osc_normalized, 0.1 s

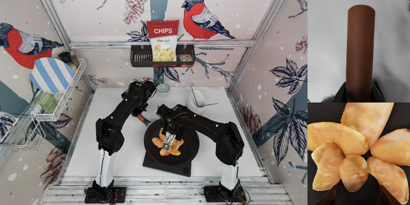R 276 -52 102, 5 -3 -100, 42 91 0, 61. L 392 162 182, 20 29 -94, 80 -60 -2, 31. Camera -119 51 884, 64 0 -77, -1 -100 -1

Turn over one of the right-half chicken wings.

[0.010, 0.001, -0.038, -0.033, 0.006, -0.023, -0.25, 0.000, 0.000, 0.000, 0.000, 0.000, 0.000, 0.45]
